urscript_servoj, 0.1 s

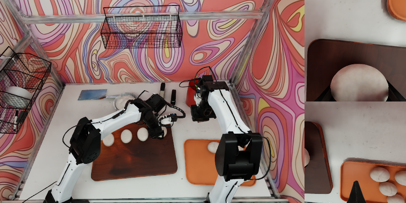R joints 4 104 95 -74 -3 -2, 360 -272 154, 11 6 -99, 10 -99 -5, 0. L joints -46 135 117 -55 10 31, 352 -88 55, 8 -31 -95, -97 -23 0, 67. Camera -100 -99 854, 63 5 -78, 4 -100 -4
servoj([0.0686, 1.8088, 1.6503, -1.2977, -0.0483, -0.0322]) # right
rq_move(255) # right
servoj([-0.7952, 2.3556, 2.0447, -0.9642, 0.1682, 0.5401]) # left
rq_move(81) # left

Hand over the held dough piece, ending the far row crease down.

servoj([0.0720, 1.8215, 1.6203, -1.3142, -0.0452, -0.0203]) # right
servoj([-0.7942, 2.3618, 2.0437, -0.9680, 0.1799, 0.5323]) # left
rq_move(187) # left
